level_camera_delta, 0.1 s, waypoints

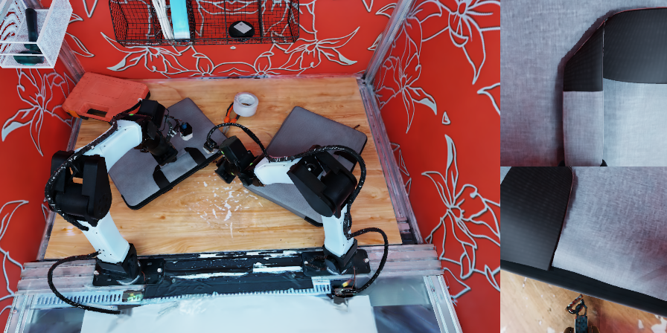R -93 894 492, -52 72 46, 58 -10 81, 8. L -252 859 498, 19 97 16, 62 1 -78, 18. Camera 916, 1 88 48, 100 -1 0

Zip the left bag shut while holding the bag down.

R530499506495495494492 L495502495499506503482
